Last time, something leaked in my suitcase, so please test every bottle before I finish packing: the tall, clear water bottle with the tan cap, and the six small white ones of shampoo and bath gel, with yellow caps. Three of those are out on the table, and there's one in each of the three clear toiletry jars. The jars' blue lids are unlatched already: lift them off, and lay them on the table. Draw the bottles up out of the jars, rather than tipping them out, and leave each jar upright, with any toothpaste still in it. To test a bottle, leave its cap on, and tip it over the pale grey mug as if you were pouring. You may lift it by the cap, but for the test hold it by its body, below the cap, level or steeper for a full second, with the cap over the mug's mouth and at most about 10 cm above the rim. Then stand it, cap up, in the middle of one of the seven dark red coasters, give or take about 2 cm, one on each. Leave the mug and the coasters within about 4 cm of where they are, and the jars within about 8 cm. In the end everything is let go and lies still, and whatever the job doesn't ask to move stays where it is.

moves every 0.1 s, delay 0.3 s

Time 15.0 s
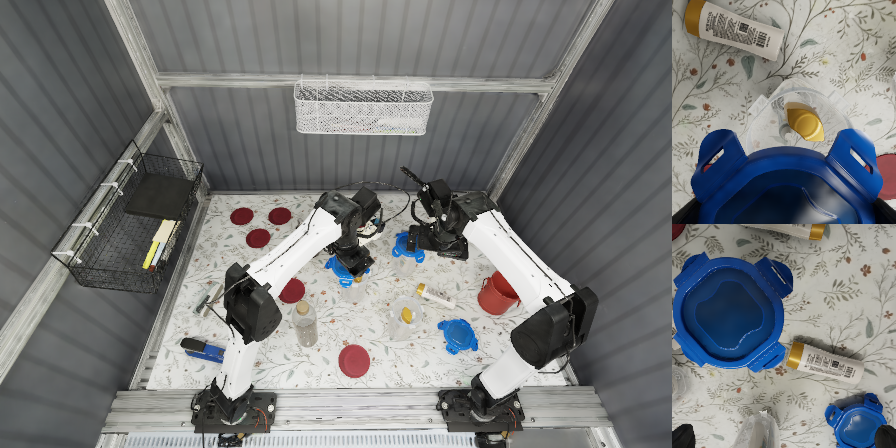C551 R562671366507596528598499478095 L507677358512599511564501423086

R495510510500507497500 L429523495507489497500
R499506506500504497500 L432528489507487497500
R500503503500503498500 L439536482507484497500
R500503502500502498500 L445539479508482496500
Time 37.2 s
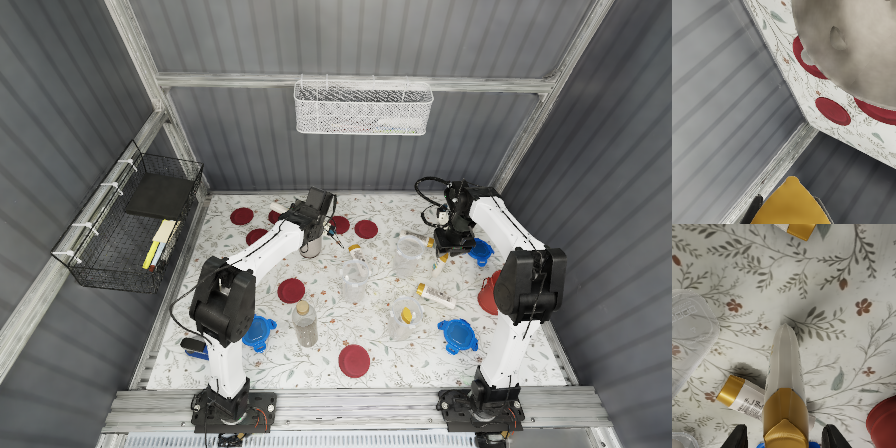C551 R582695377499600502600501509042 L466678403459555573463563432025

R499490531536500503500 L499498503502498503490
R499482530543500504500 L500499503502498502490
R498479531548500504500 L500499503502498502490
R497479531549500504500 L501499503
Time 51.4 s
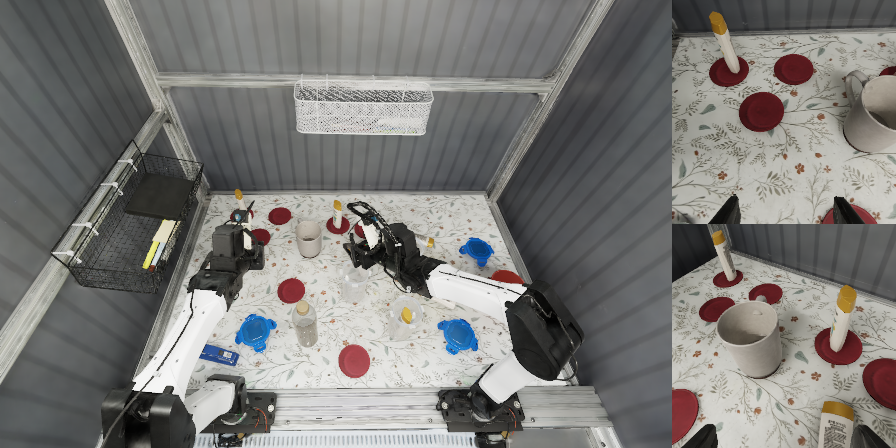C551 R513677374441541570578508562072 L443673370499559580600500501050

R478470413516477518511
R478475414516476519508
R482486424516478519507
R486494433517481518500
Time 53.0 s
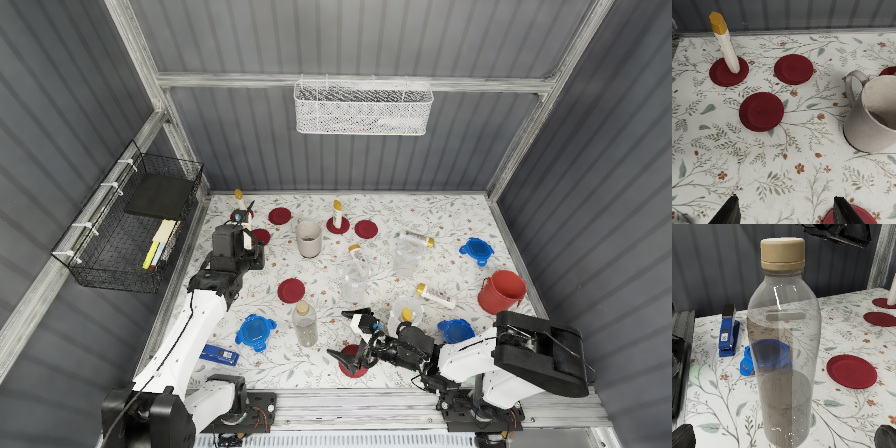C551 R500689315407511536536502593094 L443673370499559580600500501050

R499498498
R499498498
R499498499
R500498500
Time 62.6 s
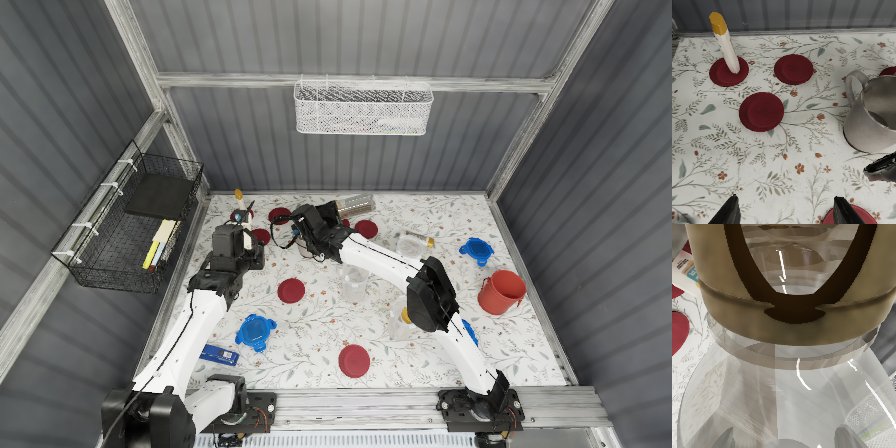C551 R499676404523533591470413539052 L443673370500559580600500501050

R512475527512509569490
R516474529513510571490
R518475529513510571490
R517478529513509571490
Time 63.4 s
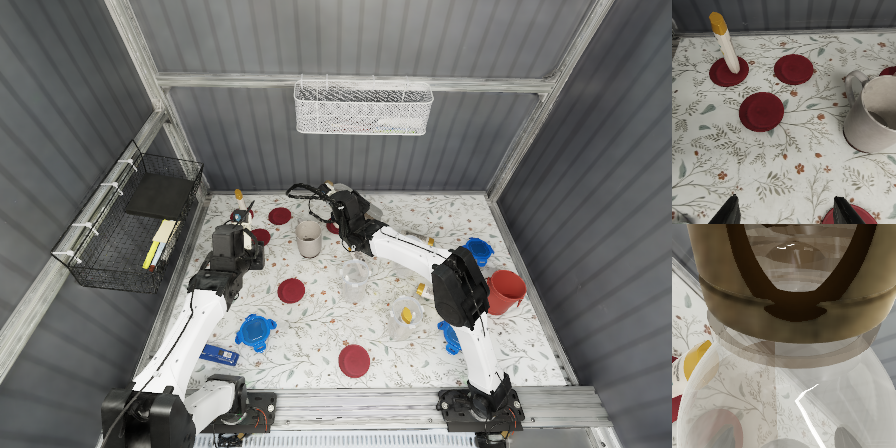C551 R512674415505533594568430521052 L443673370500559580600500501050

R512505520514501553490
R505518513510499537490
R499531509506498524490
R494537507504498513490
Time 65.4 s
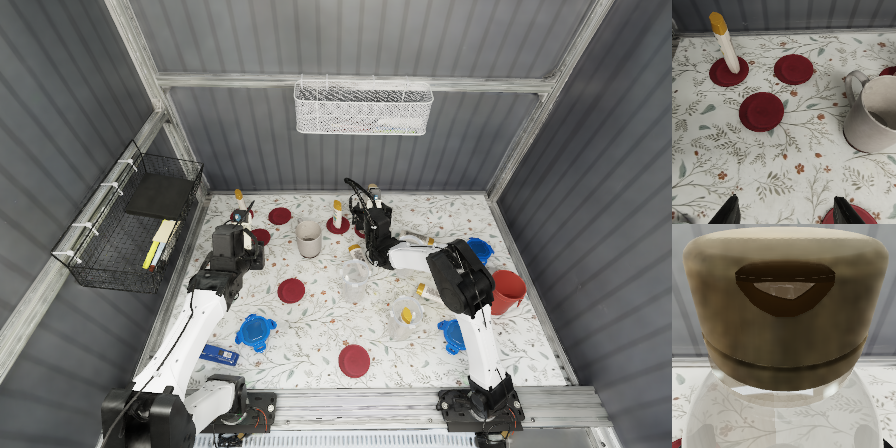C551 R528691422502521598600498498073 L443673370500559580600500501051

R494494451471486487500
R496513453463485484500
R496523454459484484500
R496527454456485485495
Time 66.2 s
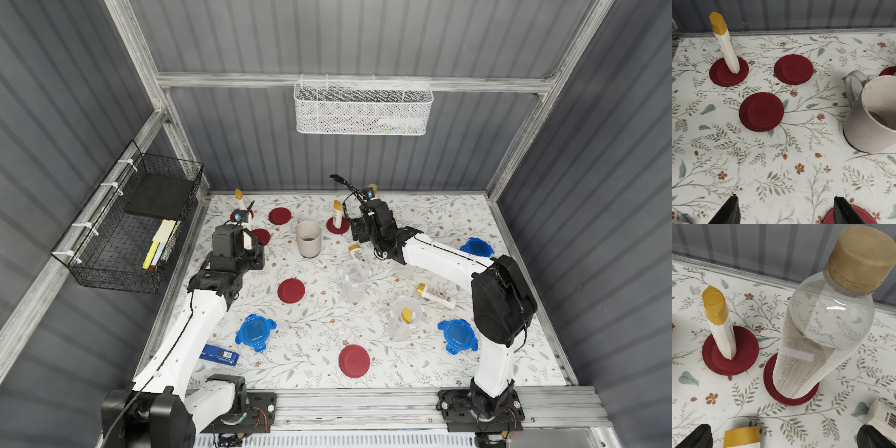C551 R524681399491559580597487521074 L443673370500559580600500501051

R503565456449494488500
R506568465454497490500
R506564474460500492500
R506554481471501494500
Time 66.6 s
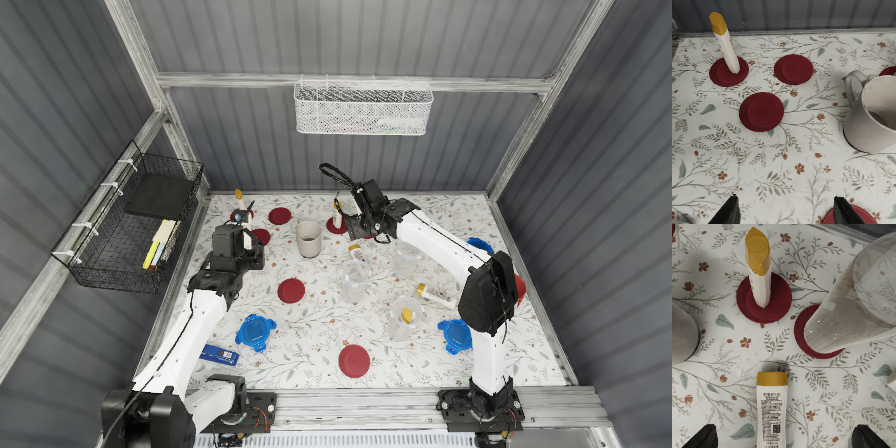C551 R519682393487583555593492535070 L443673370500559580600500501051

R506544485479501496500
R507530483484501497500
R505517486489500498500
R505511488491500498500
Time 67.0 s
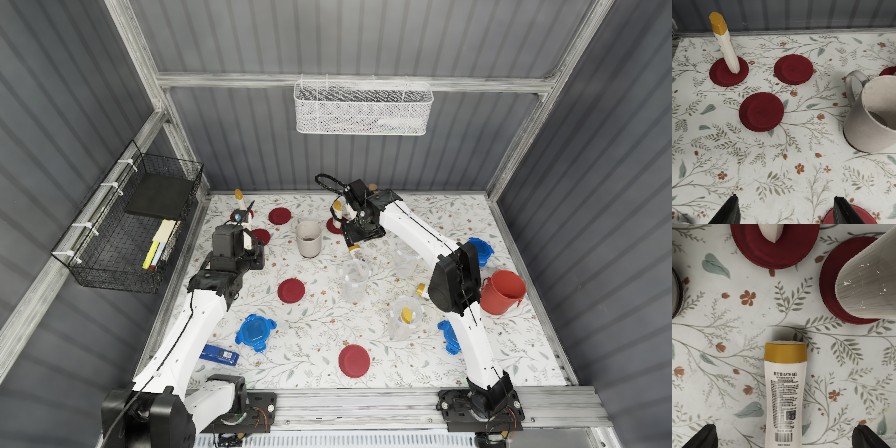C551 R518698392492595529593497536070 L443673370500559580600500501051

R505512487491500498500
R505512487491500498500
R505513487491500498500
R505512489492500497500
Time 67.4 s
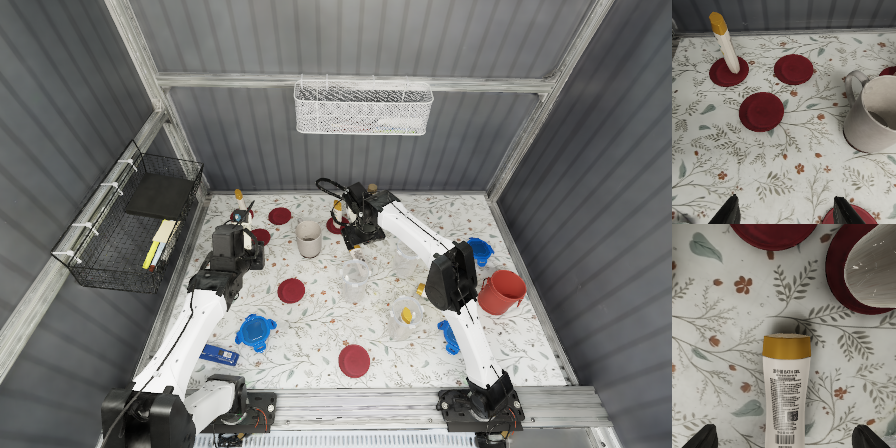C551 R518701392492596525593498536070 L443673370500559580600500501051

R505510491494500498500
R503505494496500498500
R502501496
R501500498
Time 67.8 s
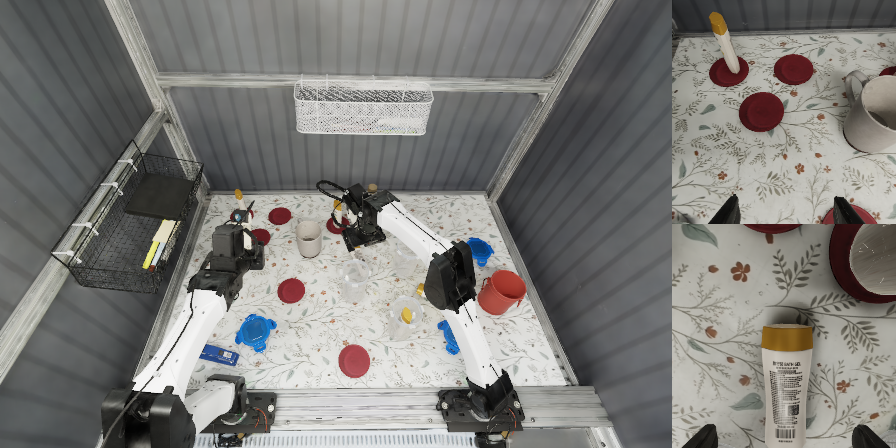C551 R519703390493598520593499536070 L443673370500559580600500501051

hold
hold
hold
hold
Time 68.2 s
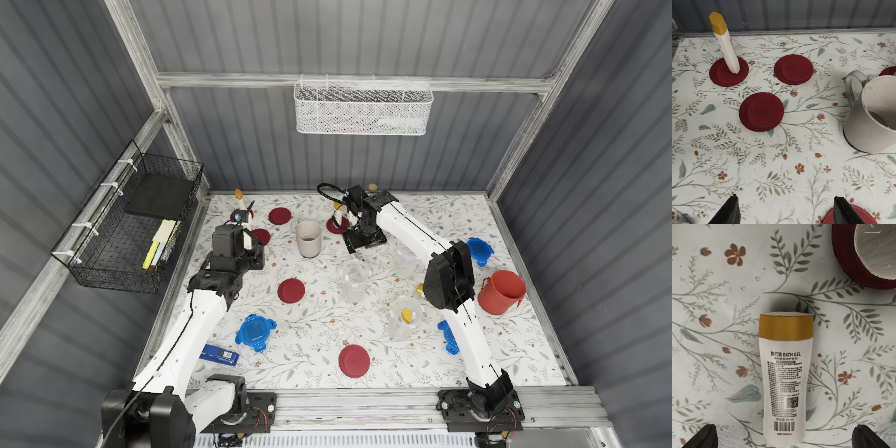C551 R520704388495598517593499535070 L443673370500559580600500501051

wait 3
R497503504501499501500
R495506506502498501500
R493516510503499502500
R491523513505499503500
R495533509503501502500
R499540504501502501500
R500537502500502500500
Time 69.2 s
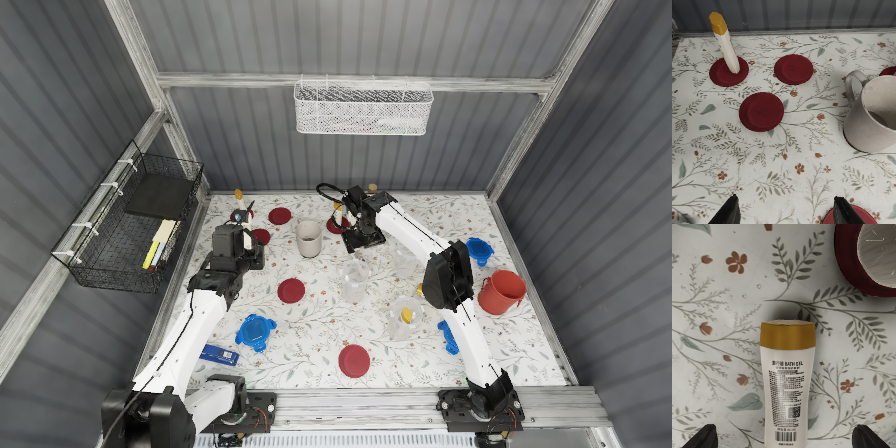C551 R519705390493598519594499535070 L443673370500559580600500501051

R501534502
R501525502500501500500
R502520501499501499500
R502512502500500500492
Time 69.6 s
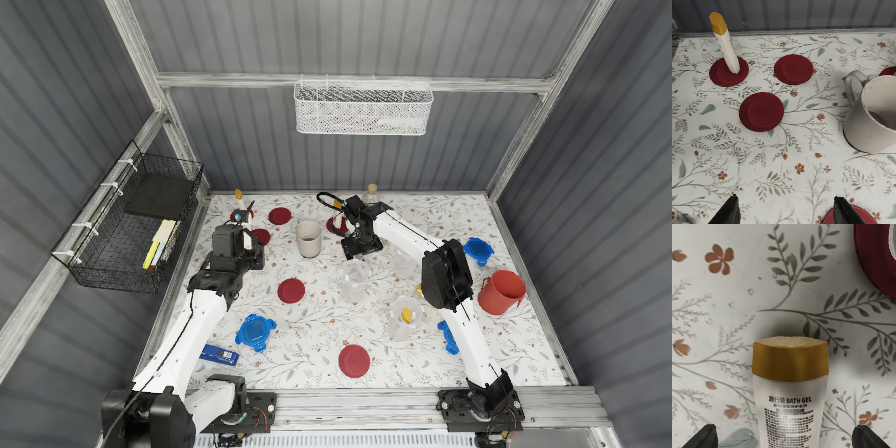C551 R518716390494598519594500534070 L443673370500559580600500501051

R502508501500500500492
R502503501500500500492
R503503500
R503503500500500500493
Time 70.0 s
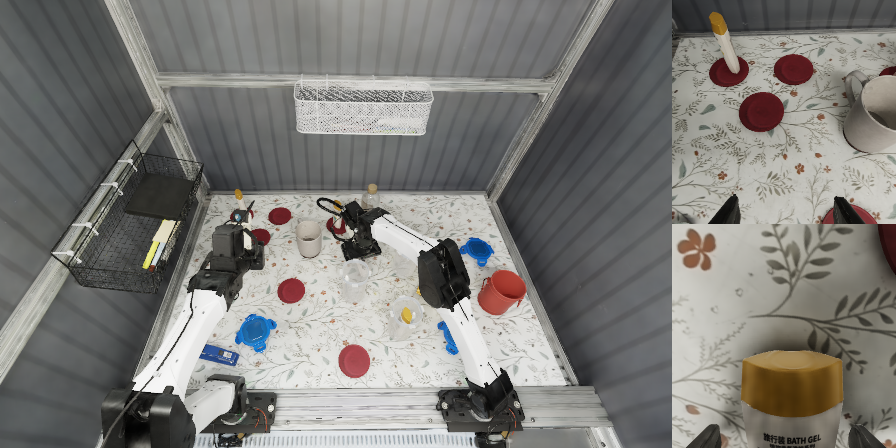C551 R518721390494598518594499534065 L443673370500559580600500501051

R503503499500500500495
R502503499500500499488
R502501499500500499490
R500498500500500500483
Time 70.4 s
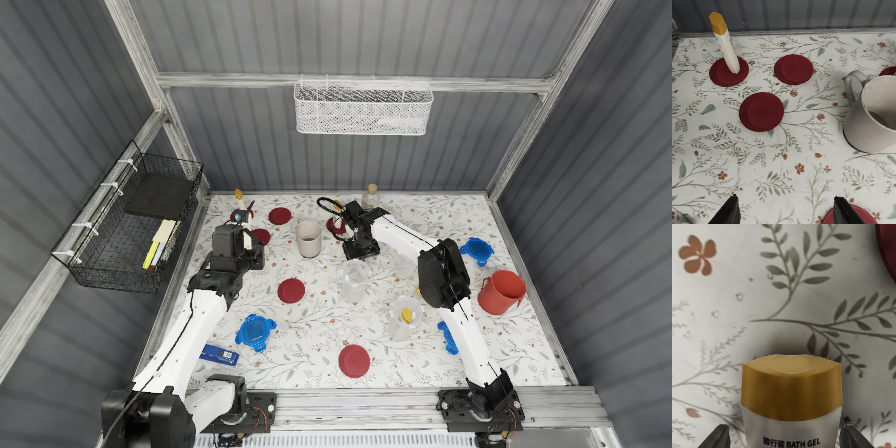C551 R518721391494598518594499534056 L443673370500559580600500501051

R500498500500500500488
R500498500500500500488
R500498500500500500488
R501492500500499499488
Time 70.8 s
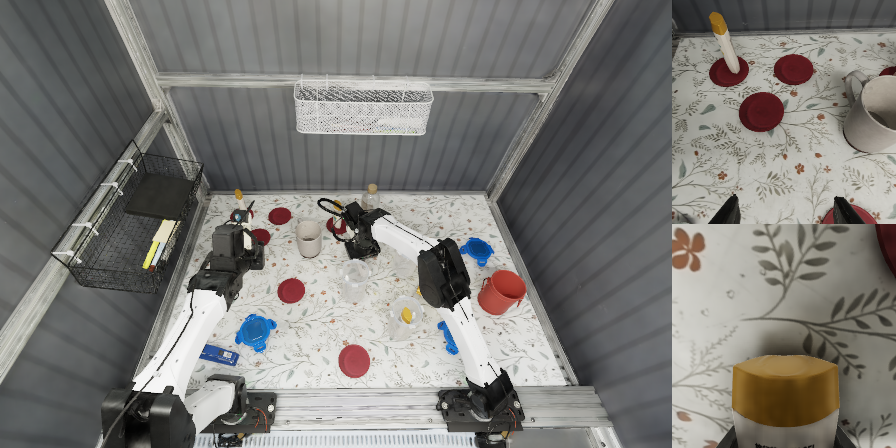C551 R519722391494598518594499534042 L443673370500559580600500501051

R502486499
R495468507507497499490
R488450516514495500490
R473428525523495503490
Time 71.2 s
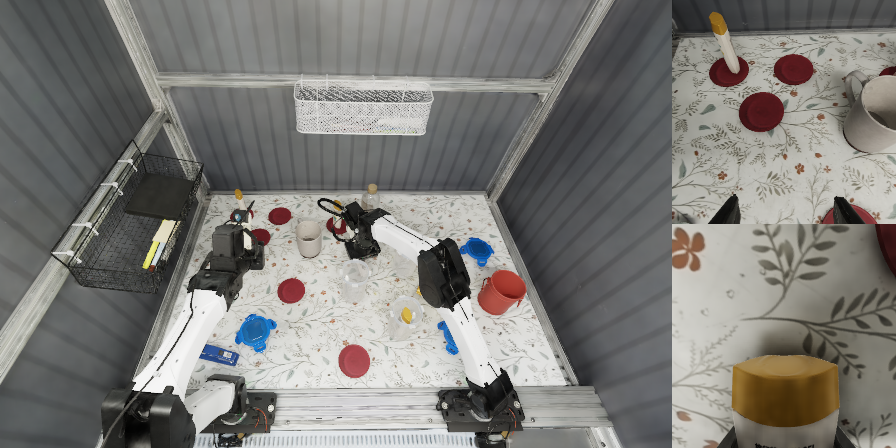C551 R519722390495598518594499534041 L443673370500559580600500501051

R460411529531495506490
R444403516531499513490
R435399505531503519490
R431410486523506524490
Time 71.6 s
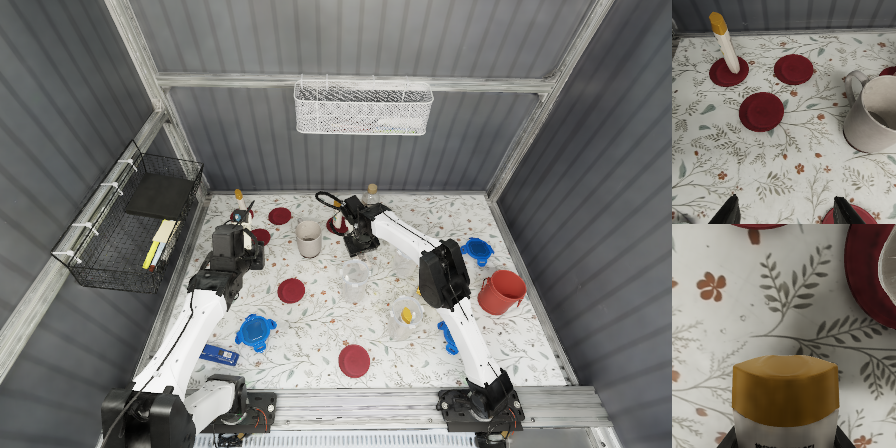C551 R517714395495596526593496535041 L443673370500559580600500501051

R431422473516509527490
R438446456507506523490
R445466444501503518490
R458490434497496509490
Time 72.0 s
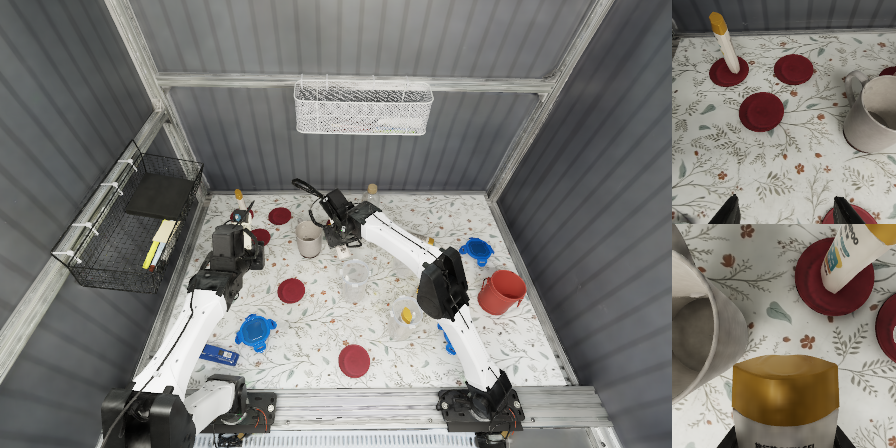C551 R495693391480586547593502536041 L443673370500559580600500501051

R467506429495491502490
R478517427494486496490
R483521428493482493490
R493523429493480491490
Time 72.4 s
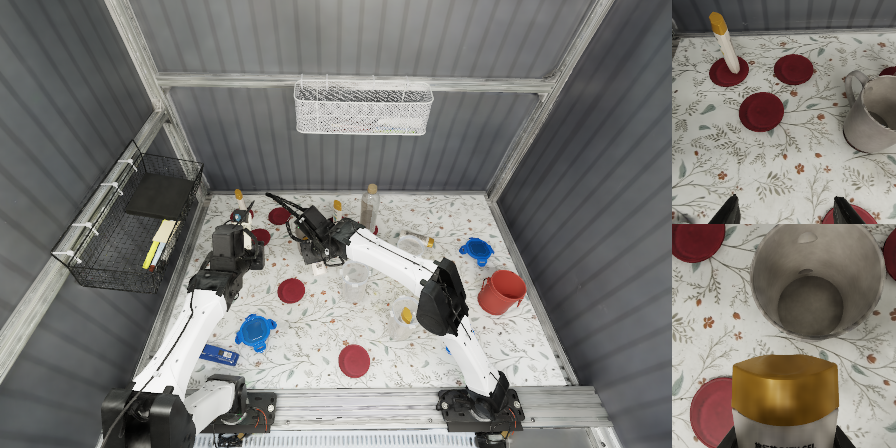C551 R481693373473586543592509538041 L443673370500559580600500501051

R500525430492478490490
R508527438492480489490
R511526447492482490490
R509519465495487494490
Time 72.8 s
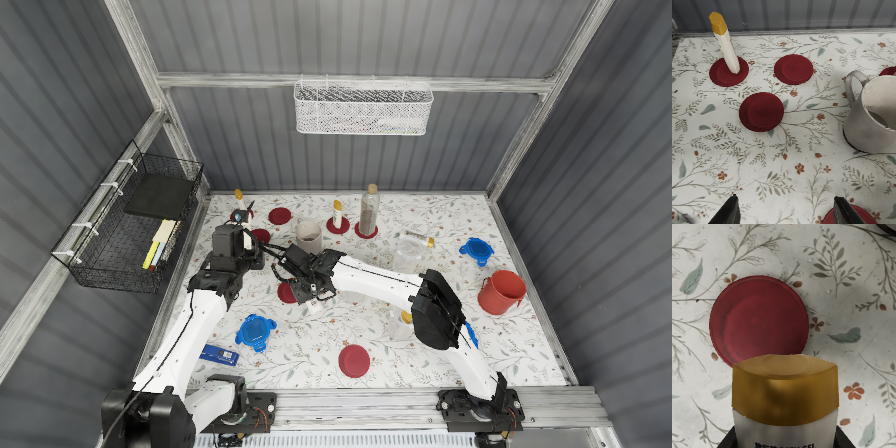C551 R478708349479594528584503554041 L443673370500559580600500501051

R507517477497492497490
R502509489499495500490
R498502495500497502490
R495498497501497502507
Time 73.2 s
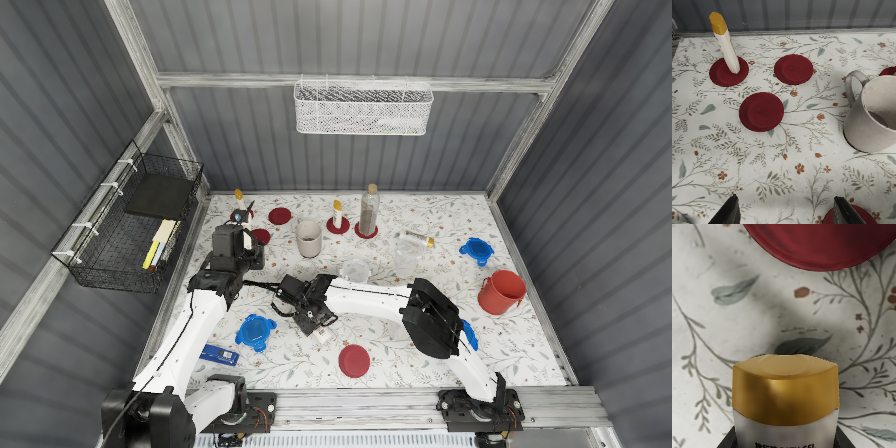C551 R483720333489598515575498566041 L443673370500559580600500501051

R497497496
R497497496501498502514
R497497496501498502505
R497497496501498501516
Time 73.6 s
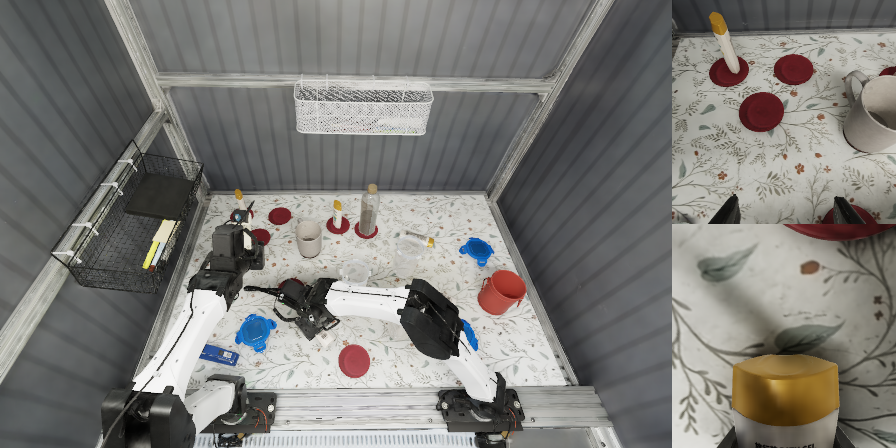C551 R484722332489598514574498567041 L443673370500559580600500501051

R498497496500498501511
R502493496500498499510
R505489496499499498500
R505480497499499498505
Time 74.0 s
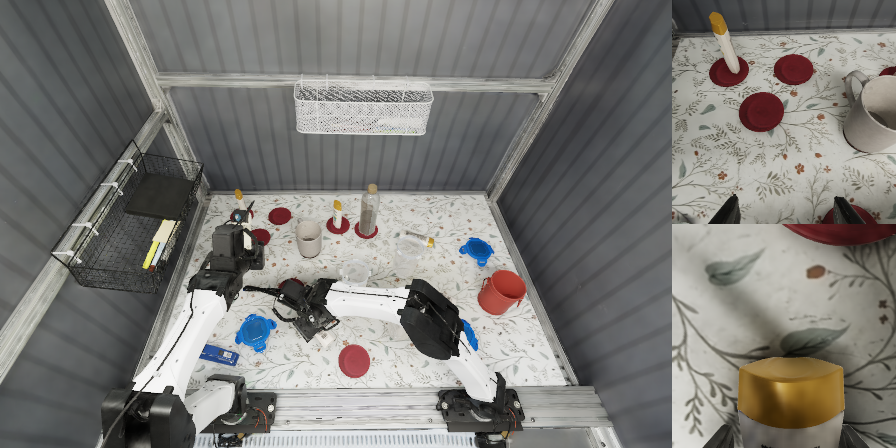C551 R483722331488598514574499568057 L443673370500559580600500501051

R504471497
R499466499501500501500
R493463502502500504500
R492468502502500505500
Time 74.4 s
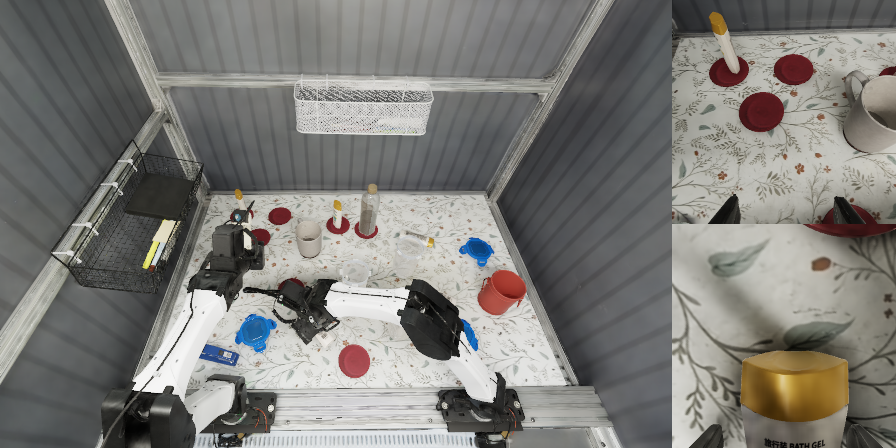C551 R484722330490599513573498569065 L443673370500559580600500501051

R494476502502500504500
R496482501
R497485501
R496485501
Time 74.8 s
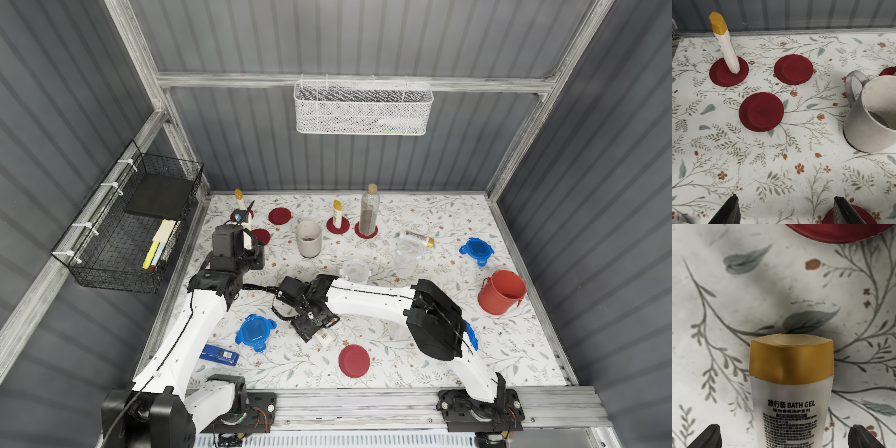C551 R484717330490599513573498569066 L443673370500559580600500501051

R496485501
R496485501
R496487501
R498492501
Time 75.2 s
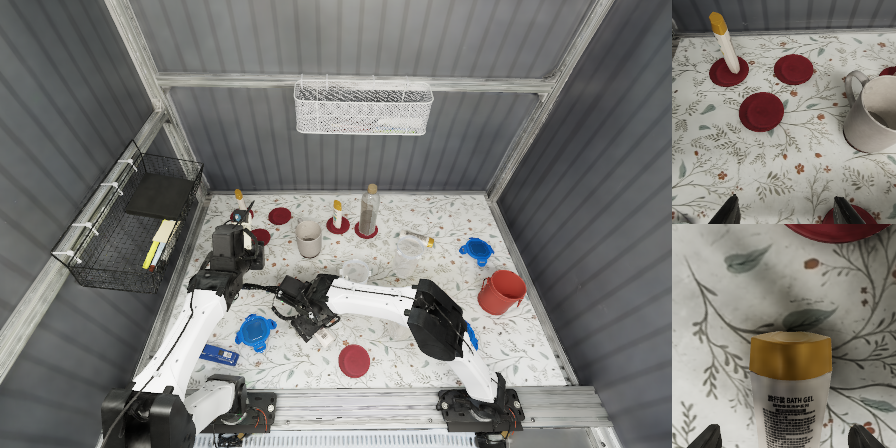C551 R484716330490599513573498569066 L443673370500559580600500501051

hold
R501503501
R501504500
R501503500
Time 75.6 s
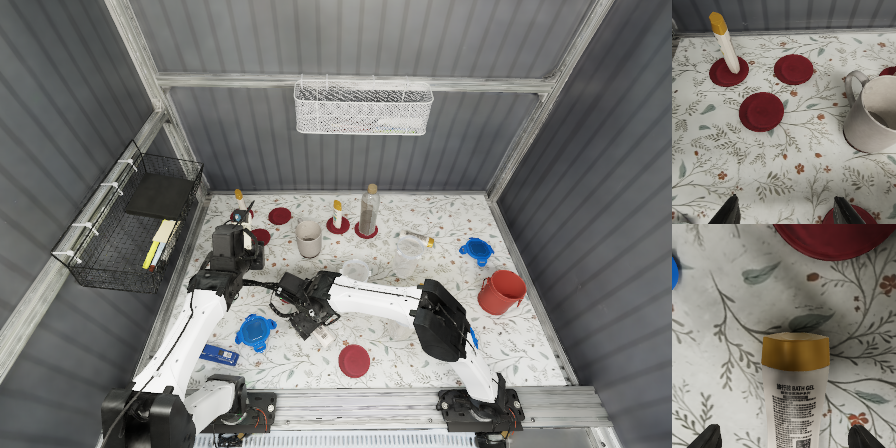C551 R482712331487598515573500569066 L443673370500559580600500501051

R501503501
R501503501
R500503501
R500503500
R501503501
R500503500
R500503500
R500503500
R500503500
R500503500
R500503500
R500503500
R504495497498497498500
R508488494498494496500
R513466492497488496500
R517448492496484497500
R525430499496481500500
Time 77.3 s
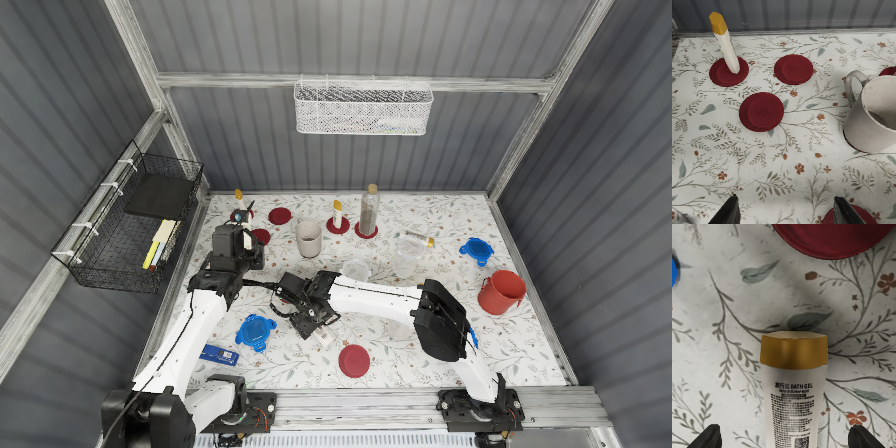C551 R483711330488598515572499569066 L443673370500559580600500501051

R533417506497480503500
R546417519497482506500 L503508492493496493500
R555424527498484506500 L507516483486492486500
R563441533497487505500 L518521470475486477505
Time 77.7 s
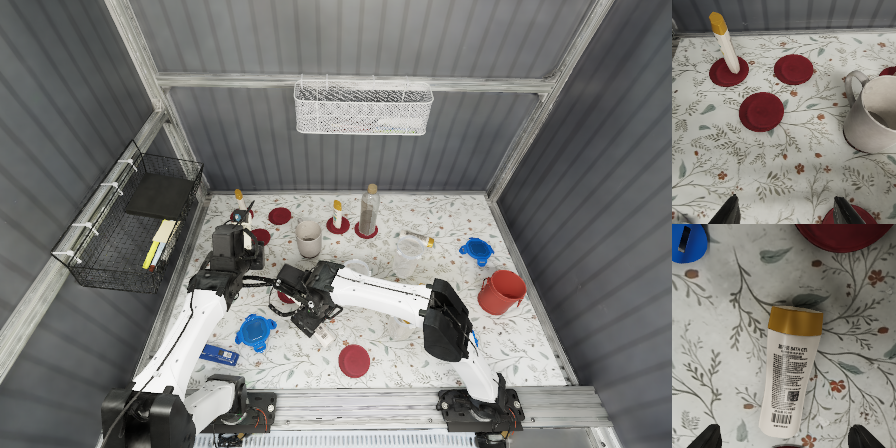C551 R486700329489599511562498579066 L443673370500559580600500501051

R565454534497488505500 L528524460468482470505
R566466535498490506500 L541527449461478468507
R567471537499492507500 L548531440455475469505
R567476537500494508500 L553535436452473475507
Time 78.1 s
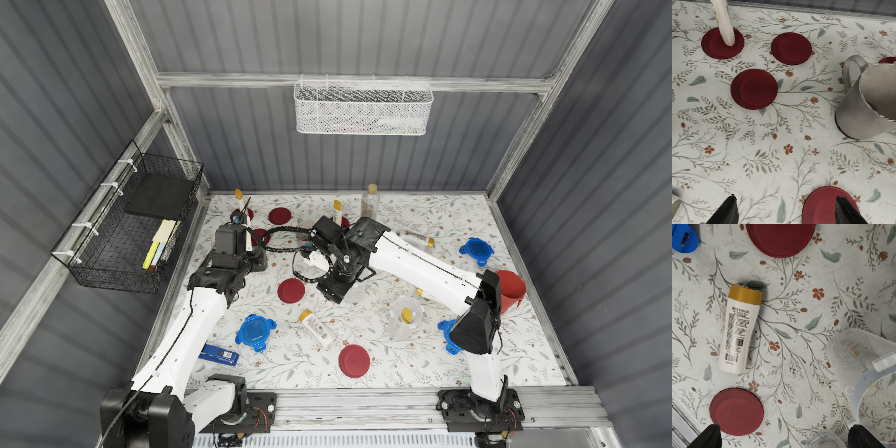C551 R502678342482598510554501584066 L446676366502569573599488509054

R567482537500494508500 L552537436452472480500
R565489537501495508500 L550541438454472489505
R564492538502495508500 L547543442456472496500
R561495539504494508500 L541546450463476502500
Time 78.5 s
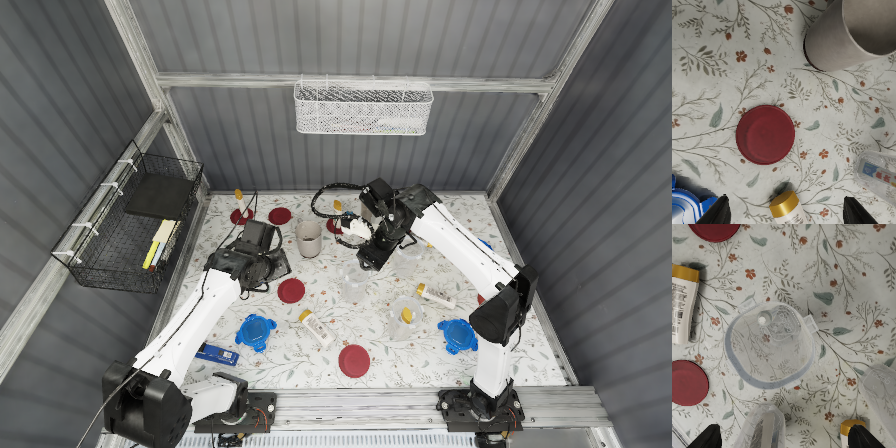C551 R525670359477597511554503584066 L463682354514589544589469534062

R559498542505493508500 L533547458468478506500
R555505547507491508500 L518538468477484508500
R553515551507490508500 L508530476483490508500
R548527552507488507500 L500515485490494506500
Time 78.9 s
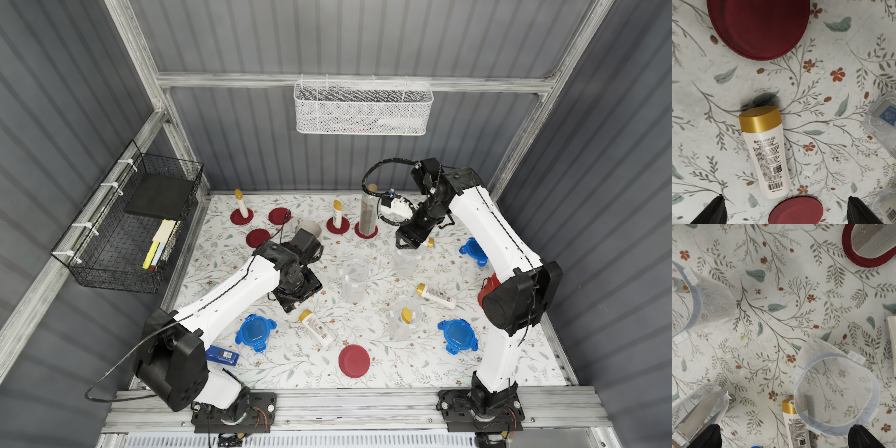C551 R549669375473595516557503582066 L481696339514599509578484560065

R543533555508486506500 L496507489494496504500
R532544553508484506500 L495504490495498503500
R523553551508483505500 L494503490495498503500
R509559539505484505500 L494503490495499503500
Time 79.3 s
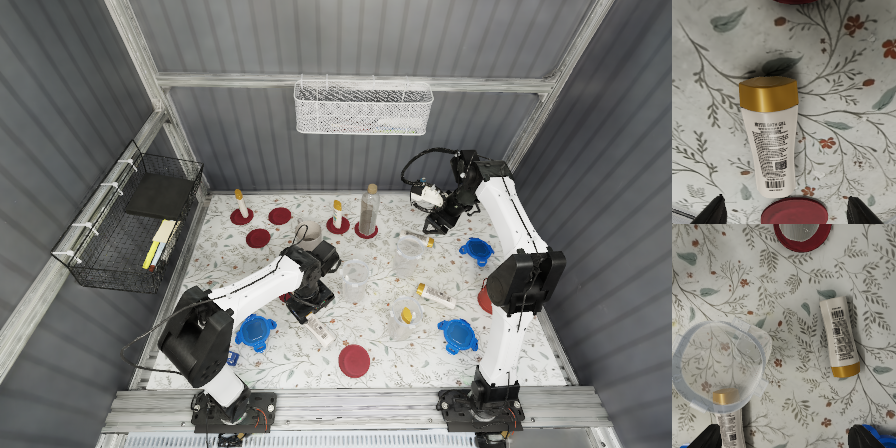C551 R570675391470593520555500583066 L486704334509600496573496568065

R500560532503486505500 L493503490495499504500
R493545519501489505500 L493503490495500504500
R490531511500492505500 L494503491496500503500
R491512506501495505500 L496503493497500502500
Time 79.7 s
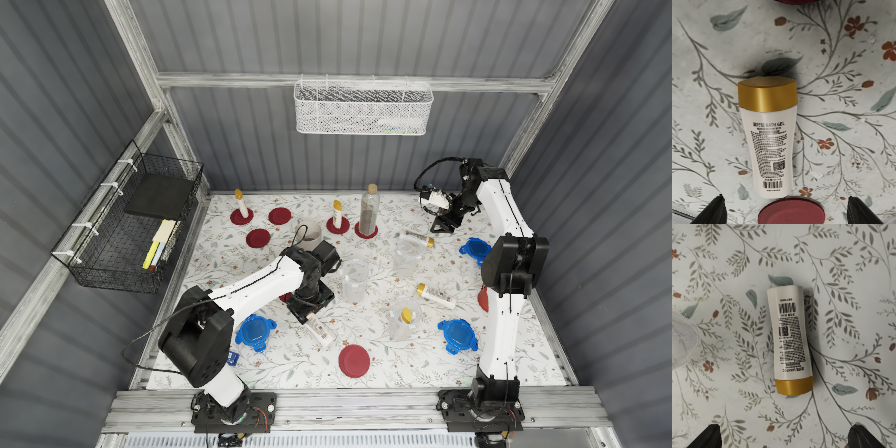C551 R581694405467593518545499589066 L486704334509600496572496569065

R491501504502496505500 L497502496
R491497503502497506500 L498502497
R491498501501498506500 L499502498
R491499500500498505500 L499502499
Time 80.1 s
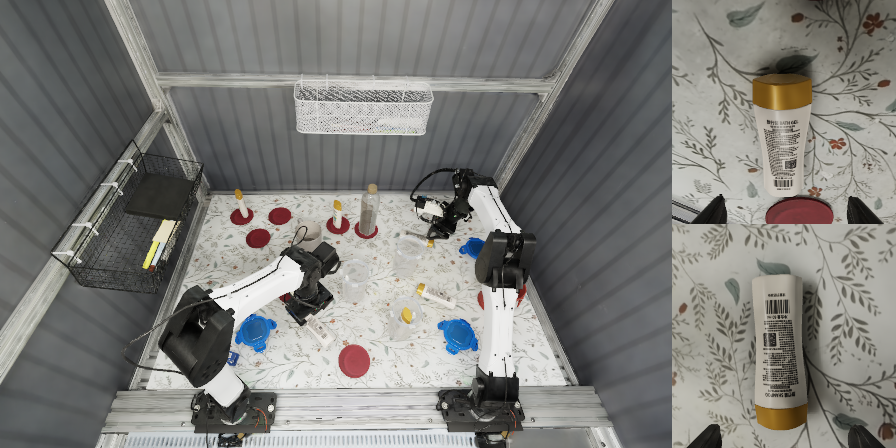C551 R581706408466593514540500592066 L485705333507600494572499569065

R492499500500498505500 L499502499
R493500499500498504500
R495501499500499503500
R497502499
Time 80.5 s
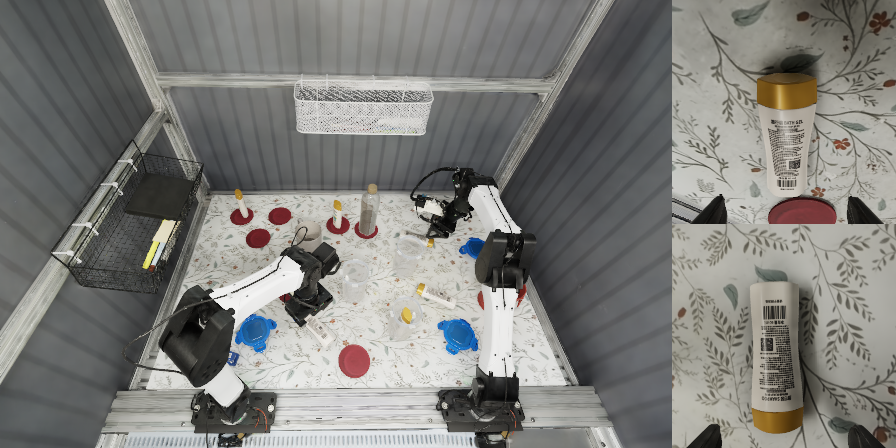C551 R580705409464592516539500592066 L484705332506600493572500569065

R498503498
R499503498
R500504498
R501503498
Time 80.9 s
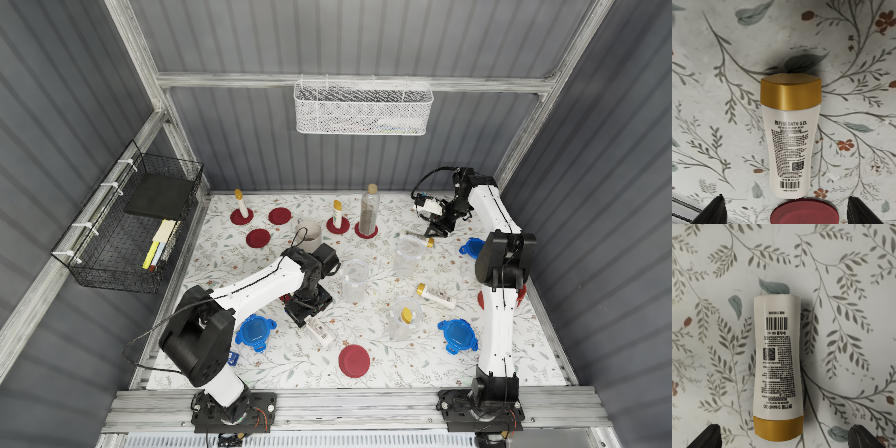C551 R579704410461591516538500592066 L484705332506600492572501569065

R501503498
R501502499
hold
hold
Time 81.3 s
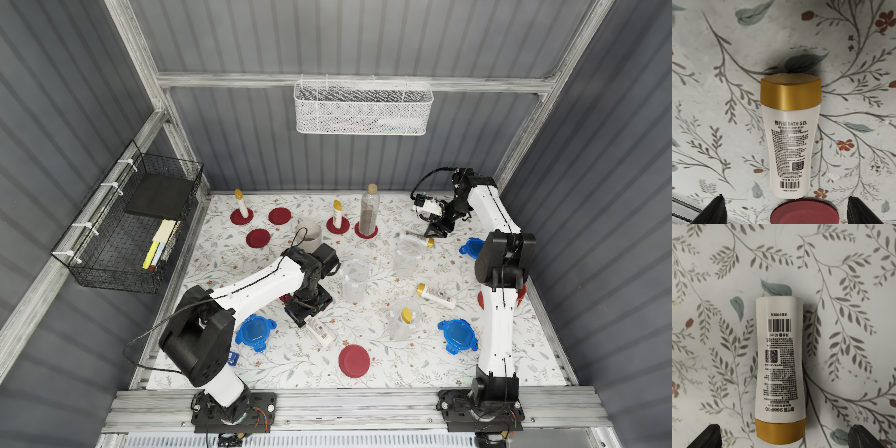C551 R578705409461591516538500593066 L484705332506600492572501569065

hold
R500503504501500500500 L504502501498501496500
R498507507503500500500 L508505501495502493500
R494517509503500500500 L510516502492502488500
R490526509503500500500 L510525505491502486500
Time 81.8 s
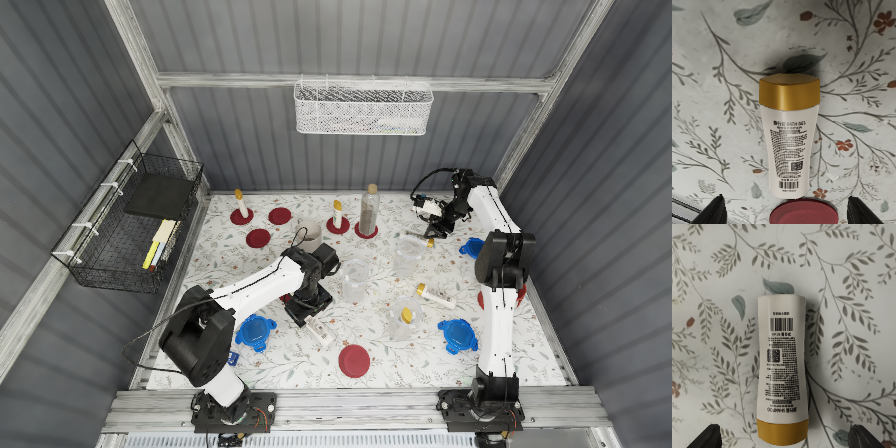C551 R578705409461591515538501593066 L484705332506600493572501569065

R486531507 L506533505492501487500
R485533506501500500500 L506536505494500489500
R488529506 L505532503496500493500
R491523507500501500500 L503527502498500496500
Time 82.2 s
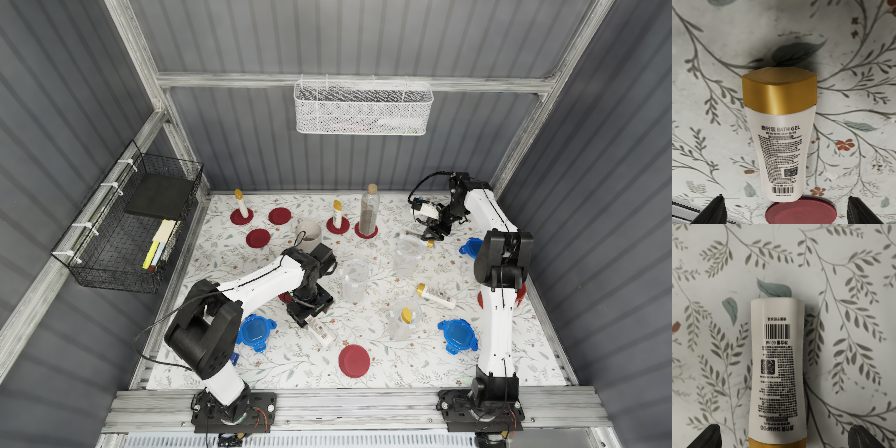C551 R577710410461591516537500593066 L486711332515598484573500569065

R495516504 L501518501499500498500
R497511502499502499500 L500512500
R498506501 L500507501
R499503502 L500504501
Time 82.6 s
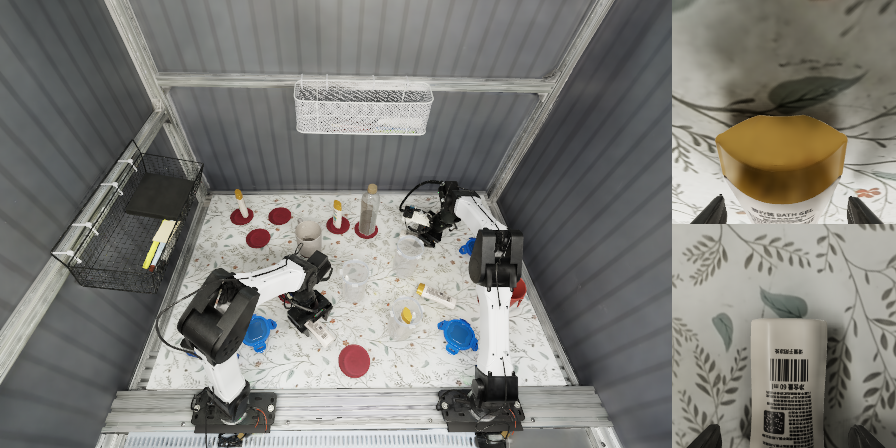C551 R572720410460591515536501593066 L486721331519596478572501569065

R501503501500501499492 L500502501499500500494
R502502501500501499492 L499501501499500500494
R502501501500501499491 L499501500499500500491
R502501501499501499495 L499500501499500500495
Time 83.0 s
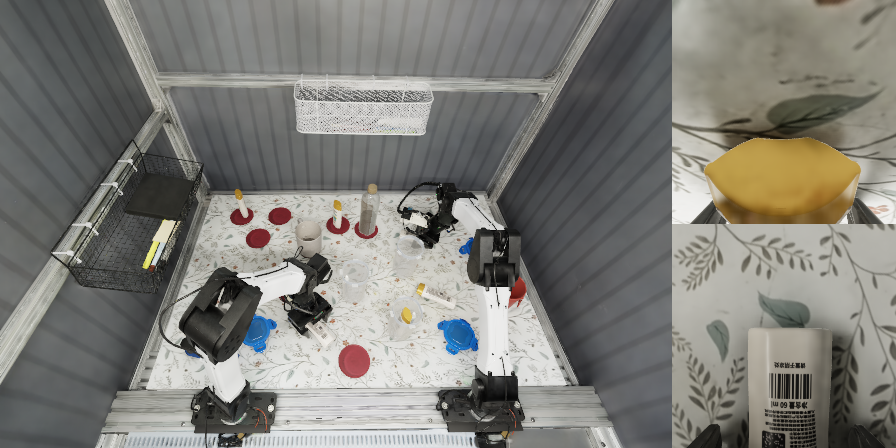C551 R571721410460591514536501593065 L486723331520596479572500569064

R502501501499501499488 L499500501499500500488
R502500501500501499490 L499500501499500500490
R502499501500501499483 L500499501499500500482
R501499501500501499488 L500499501500500500487
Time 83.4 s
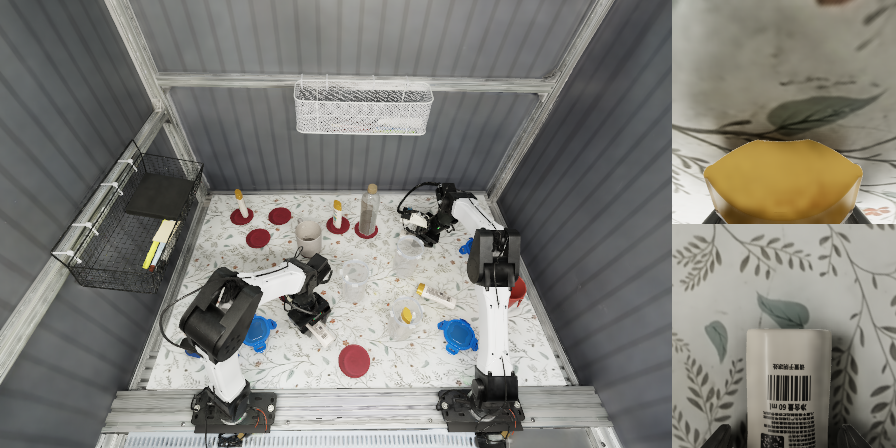C551 R571722411460591515536501593053 L486723330520596478572501569054

R501499500500501500488 L500499501500500501489
R501499500500500500488 L500499501500500500489
R501493498499500500489 L498492497498500501489
R501487495497501500490 L496485492496500501490
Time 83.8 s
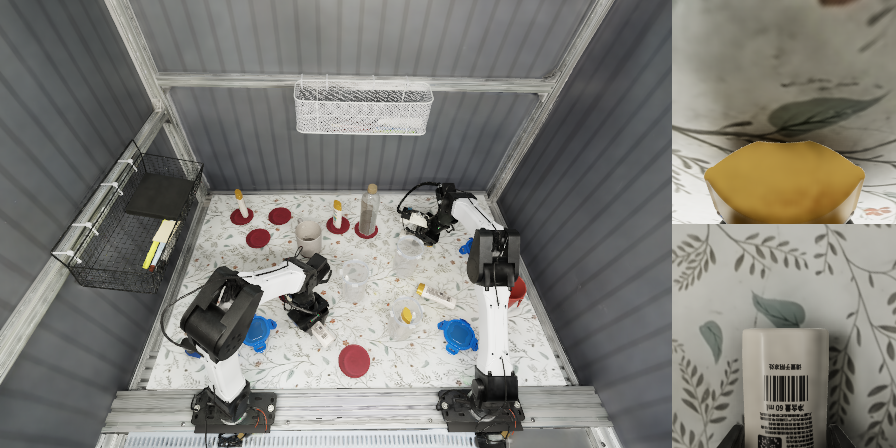C551 R571722411461591515537500593041 L486723330520595477573501569041

R500468497499502500490 L495465495495499497490
R498450501502502500490 L496447500496498492490
R492428503508503501490 L498429518499496484490
R486410504512503501490 L499418531503494478490
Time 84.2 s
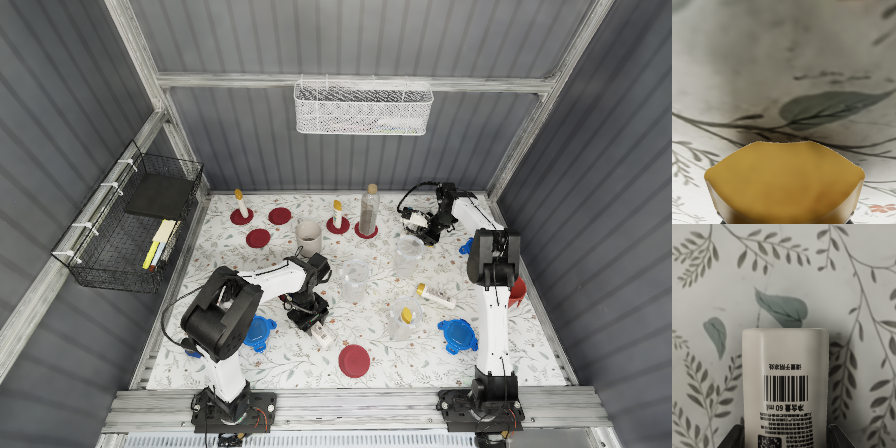C551 R572721410462591514537502593041 L486722329519595475573504569041

R474400491514502502490 L500421547505493474490
R465392483517500502490 L500428555507494473490
R457400465515498503490 L503439562508497473490
R452415452511497503490 L507451567508500474490
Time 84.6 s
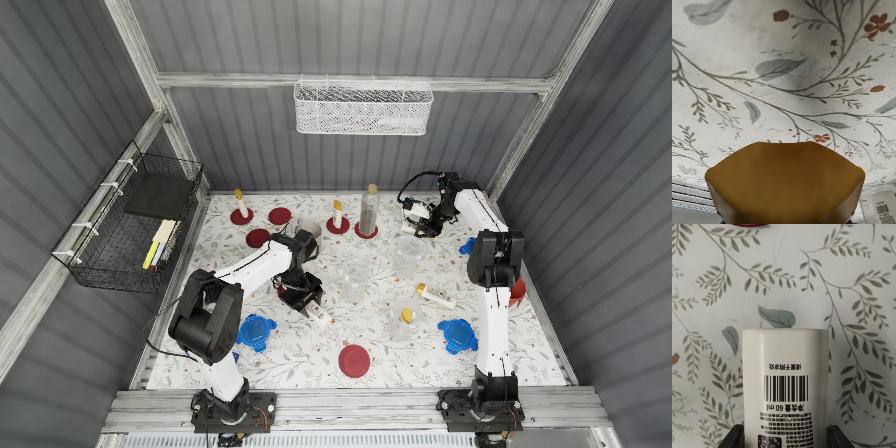C551 R570708411463591517540499591041 L484704340534592478567493574041

R450440440505495503490 L511463570509502475490
R450455436503494502490 L513468572511503476490
R450467432501492502490 L515476566512504478490
R450470431501491502490 L516482560513505480490
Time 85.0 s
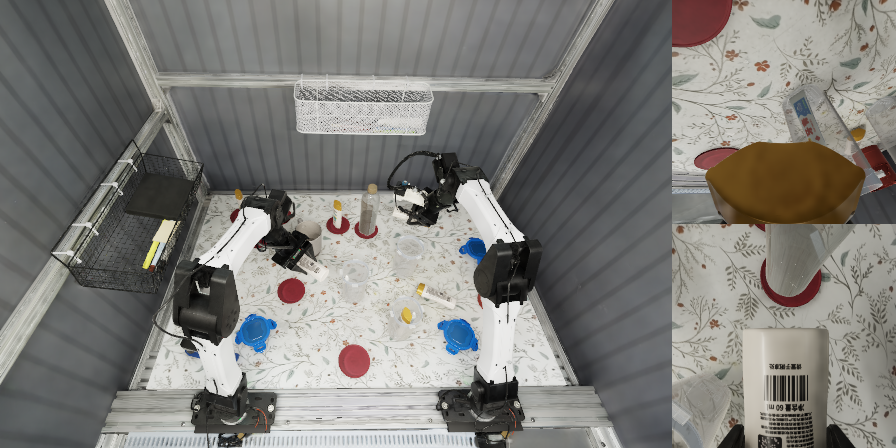C551 R556681401461588527537488592041 L483687365556583491557470577041

R450475431502489502490 L514489543510505485490
R449479431502488503490 L512493530508504488490
R449487431502486503490 L509491514505503492490
R447491434503486504490 L507488505504502493490
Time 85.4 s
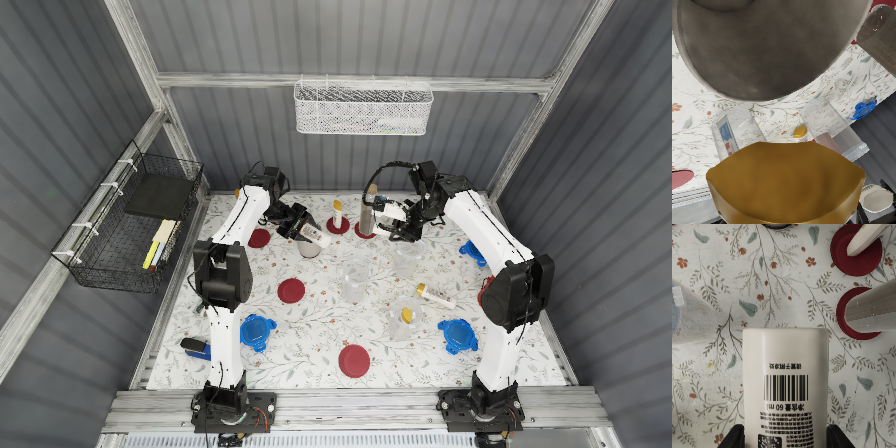C551 R538674379459589519526491596041 L485683388569572498551453572041

R446498438503485505490 L506486502503501494490
R443501441504485506490 L505486502503501495490
R441507447505485507490 L505487502503501495490
R438512450505485509490 L505487502503501495490
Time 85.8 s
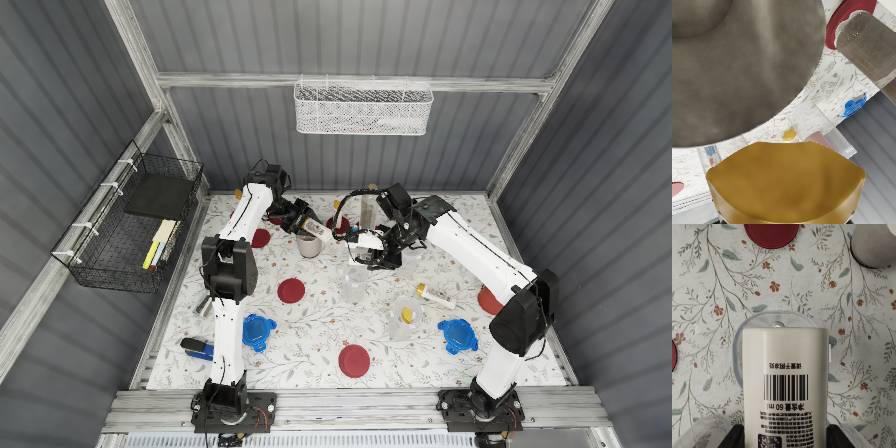C551 R520675354458591508508495600041 L487685393572569498551449570041

R437521457505487510490 L504490502503501496490
R436531462504488510490 L502492502503500497490
R441549472502491507490 L501494502
R446560479501493506490 L500495502
